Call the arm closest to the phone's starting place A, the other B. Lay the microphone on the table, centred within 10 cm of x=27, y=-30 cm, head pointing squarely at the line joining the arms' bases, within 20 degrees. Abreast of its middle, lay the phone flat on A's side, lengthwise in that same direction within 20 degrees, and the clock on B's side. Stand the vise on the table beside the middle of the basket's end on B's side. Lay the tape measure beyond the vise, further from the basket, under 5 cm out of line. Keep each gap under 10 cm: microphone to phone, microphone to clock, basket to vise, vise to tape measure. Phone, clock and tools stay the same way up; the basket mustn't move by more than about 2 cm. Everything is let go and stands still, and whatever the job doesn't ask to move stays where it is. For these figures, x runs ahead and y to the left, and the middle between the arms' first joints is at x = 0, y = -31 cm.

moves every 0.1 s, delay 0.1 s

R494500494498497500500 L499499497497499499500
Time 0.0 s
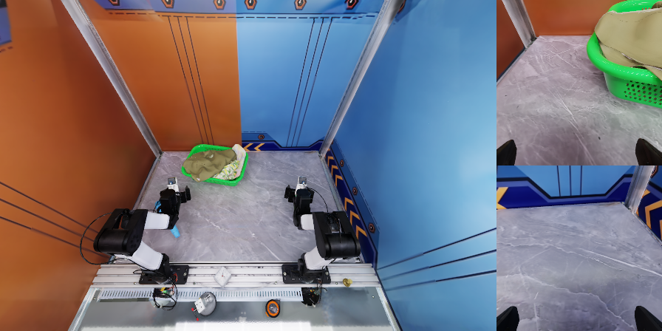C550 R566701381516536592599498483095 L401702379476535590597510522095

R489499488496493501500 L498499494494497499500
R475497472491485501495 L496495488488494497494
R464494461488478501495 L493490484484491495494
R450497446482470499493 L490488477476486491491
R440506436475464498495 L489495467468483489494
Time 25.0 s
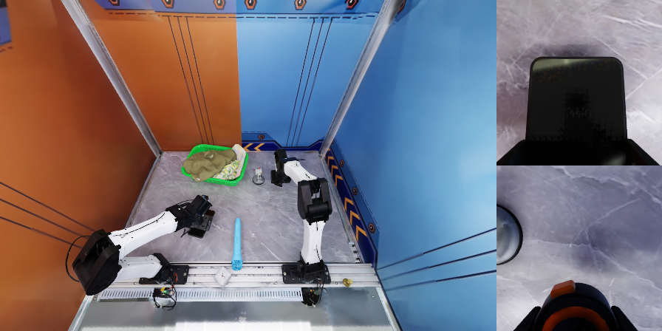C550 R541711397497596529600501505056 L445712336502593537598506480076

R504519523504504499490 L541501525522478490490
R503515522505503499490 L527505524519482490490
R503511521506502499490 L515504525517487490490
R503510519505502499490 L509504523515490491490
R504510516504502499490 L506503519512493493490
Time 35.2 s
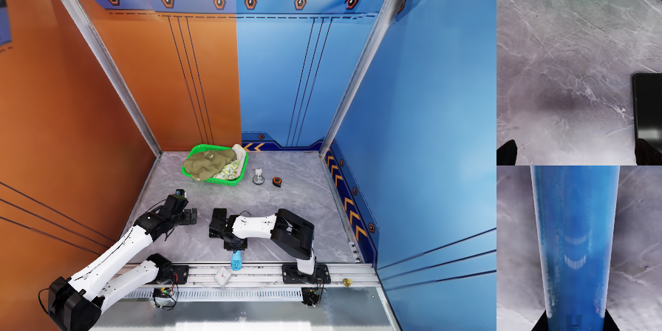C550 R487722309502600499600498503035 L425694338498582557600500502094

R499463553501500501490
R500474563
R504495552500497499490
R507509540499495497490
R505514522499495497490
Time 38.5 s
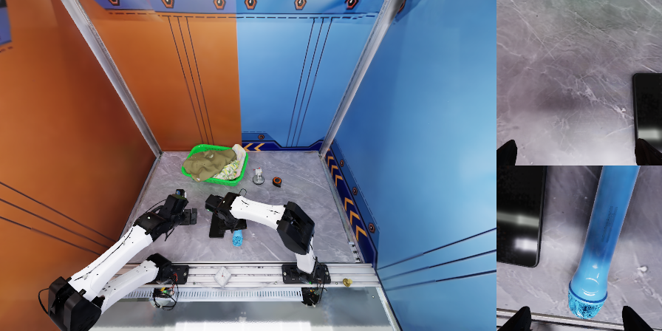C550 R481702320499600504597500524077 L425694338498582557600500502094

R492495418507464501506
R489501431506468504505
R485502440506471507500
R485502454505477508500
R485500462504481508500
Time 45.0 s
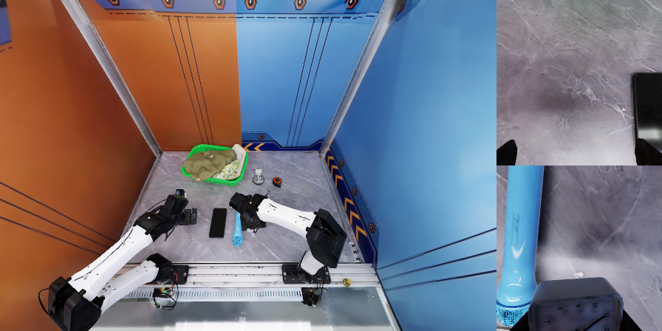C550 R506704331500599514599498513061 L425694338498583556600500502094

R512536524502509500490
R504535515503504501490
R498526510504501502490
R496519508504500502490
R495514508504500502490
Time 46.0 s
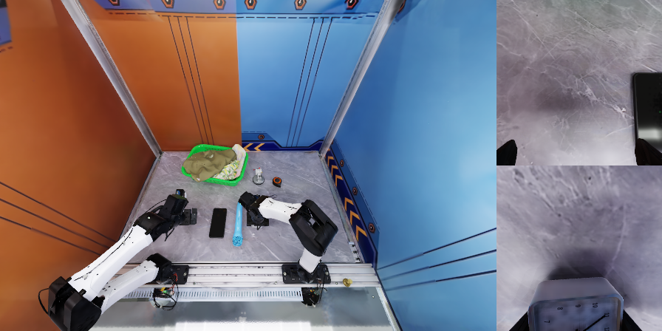C550 R511721339500599516600499501061 L425694338498583556600500502094

R502506499
R502506498
R502506498500500499520
R502506498500500499520
R502506497499500499517
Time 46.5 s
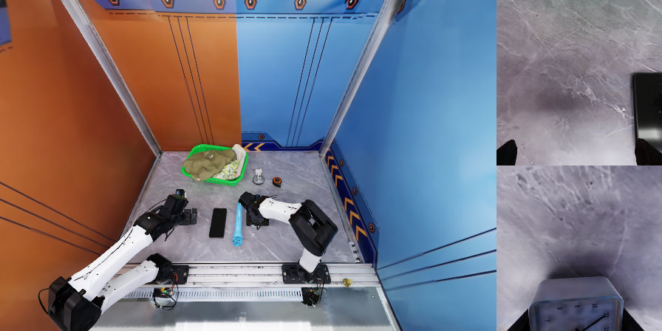C550 R511722340500599517600500501072 L425694338498583556600500502094

R501501499
R499497501
R499497501
R499497501
R499497500
R499497500
R499497501
R500497501
R500497501
R499497501
R499497501
R499497501
R499498501
hold
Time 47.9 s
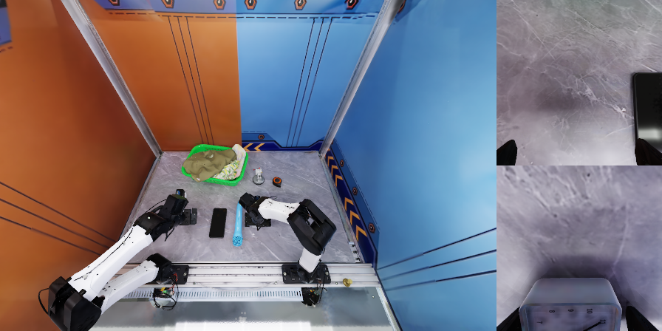C550 R511724339501599516600499501080 L425694338498583556600500502094

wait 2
R500492500
R500486500
R500469500
R500456499
R502449494
R505449487
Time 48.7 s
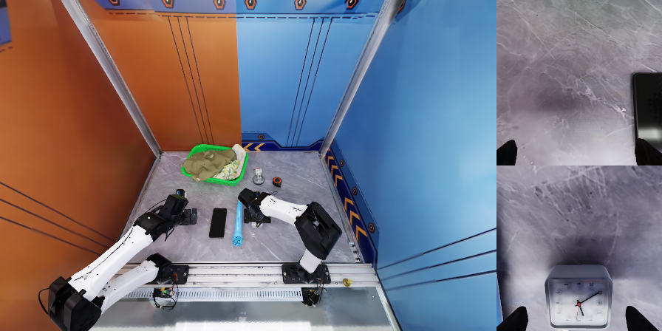C550 R509712341499598518600501501080 L425694338498583556600500502094

R508463477497500496500
R509475471496500495500
R509489472495500495500
R508495479496502496500
R506499489498502497500
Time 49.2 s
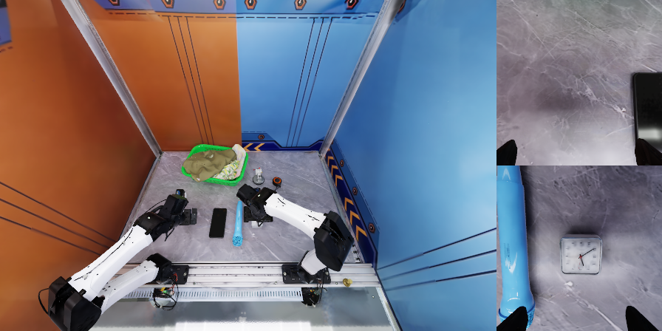C550 R510698334499598517600501503080 L425694338498583556600500502094

R503500494
R502501497
R501501499
hold
hold
hold
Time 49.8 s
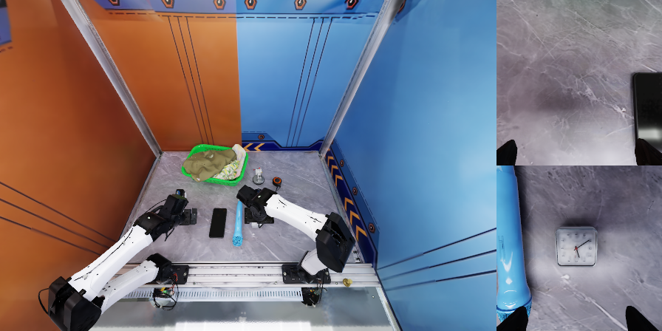C550 R511697332500599516600500502080 L425694338498583556600500502094

hold
hold
hold
hold
hold
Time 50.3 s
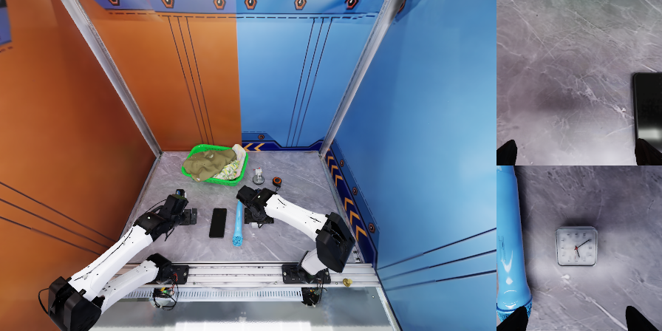C550 R511697332500599516600500501080 L425694338498583556600500502094

hold
hold
hold
hold
hold
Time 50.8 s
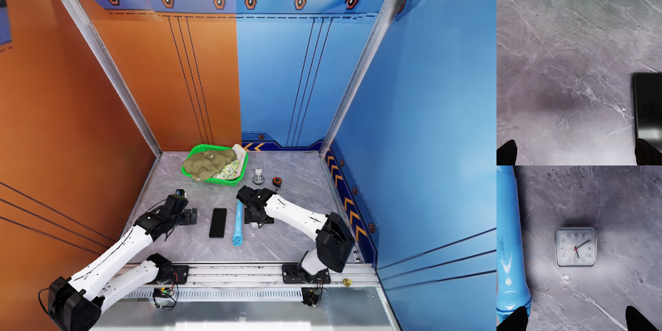C550 R511697332500599517600499501080 L425694338498583556600500502094

done
